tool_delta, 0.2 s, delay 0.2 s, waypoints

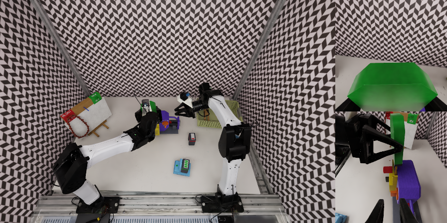R 49 638 515, -91 41 -2, -2 0 100, 24. L -104 622 520, -10 21 97, 99 -6 11, 80. Camera 878, 0 78 63, 100 0 0

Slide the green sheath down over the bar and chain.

R500500501501499500501 L484505501500492506489
